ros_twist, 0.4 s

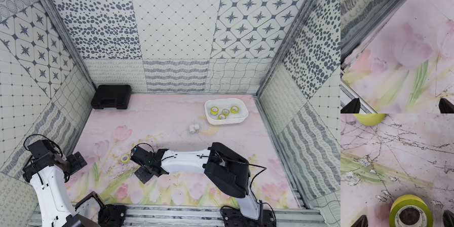R 194 131 31, 26 34 -90, 77 -63 -1, 79. L 146 443 132, 30 29 -91, 69 -73 0, 93. Camera -91 -11 805, 63 4 -77, 3 -100 -3

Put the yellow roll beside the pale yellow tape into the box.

right_twist: {linear: {x: 0.001, y: -0.001, z: -0.001}, angular: {x: -0.01, y: 0.01, z: 0.00}}
right_gripper: {position: 0.080}
left_twist: {linear: {x: 0.000, y: 0.000, z: 0.000}, angular: {x: 0.00, y: 0.00, z: 0.00}}
left_gripper: {position: 0.093}
